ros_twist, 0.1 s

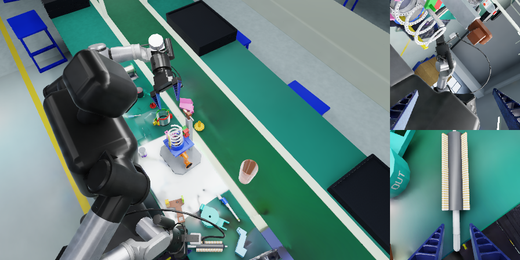R 101 -389 40, 42 -27 -87, -55 -83 -1, 35. L 311 101 355, -30 -90 -32, 64 -44 63, 102. Camera 26 -536 1228, 29 45 -84, 83 -55 0

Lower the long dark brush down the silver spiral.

right_twist: {linear: {x: 0.019, y: -0.015, z: -0.035}, angular: {x: 0.00, y: 0.00, z: 0.00}}
right_gripper: {position: 0.034}
left_twist: {linear: {x: 0.000, y: 0.000, z: 0.000}, angular: {x: 0.00, y: 0.00, z: 0.00}}
left_gripper: {position: 0.103}
